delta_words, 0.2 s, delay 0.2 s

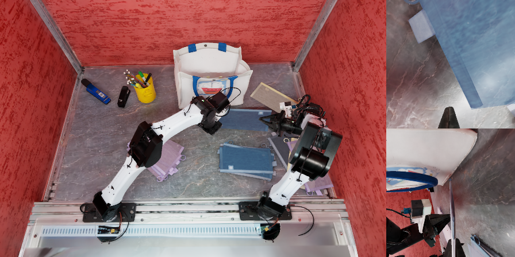R 287 874 501, -79 39 47, 32 92 -21, 2. L 68 941 495, 15 97 17, 71 2 -70, 0. Camera 982, -1 88 47, 100 1 0

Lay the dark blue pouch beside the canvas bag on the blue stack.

R right 3 up 23 tipaway 1 cw 1 tipright 1 close 2 L right 16 up 34 away 13 tipaway 4 tipright 5
